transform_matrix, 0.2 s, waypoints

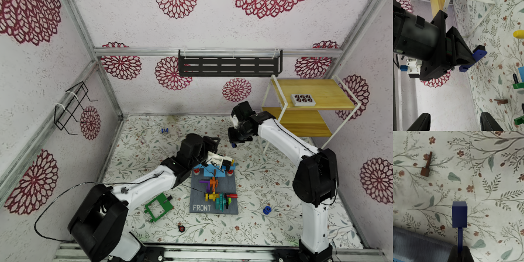R 457 -81 144, 35 23 -91, 19 -97 -17, 4. L 368 9 221, 68 -62 -38, -33 19 -92, 47. Camera -74 76 833, 65 2 -76, 2 -100 -1
right matrix: 0.916 0.194 0.352 0.457 0.117 -0.967 0.228 -0.081 0.384 -0.168 -0.908 0.144; gripper: 0.004
left matrix: -0.649 -0.333 0.684 0.368 -0.757 0.190 -0.625 0.009 0.078 -0.924 -0.375 0.221; gripper: 0.047

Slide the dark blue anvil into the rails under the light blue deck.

right matrix: 0.773 0.565 0.289 0.418 0.482 -0.819 0.311 -0.066 0.412 -0.101 -0.905 0.198; gripper: 0.000
left matrix: -0.664 0.085 0.743 0.388 -0.728 0.153 -0.669 0.008 -0.170 -0.985 -0.040 0.237
